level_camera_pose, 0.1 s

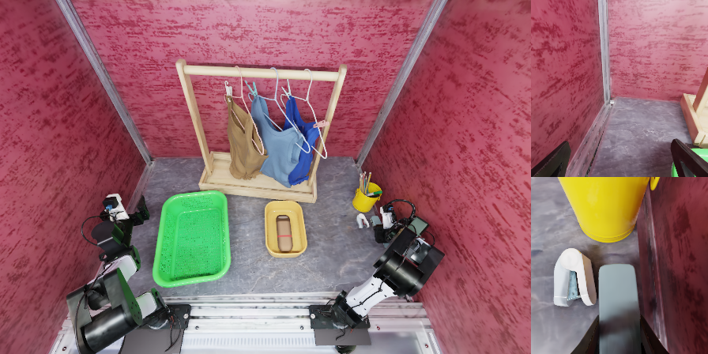R 513 852 439, 6 73 68, 100 -9 1, 34. L -479 692 450, -21 2 98, 98 -1 22, 92. Camera 899, 2 77 64, 100 -3 0
R628713360506573568600491501034 L380673362479502598598499522092

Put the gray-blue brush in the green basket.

R619696356505573568600492501018
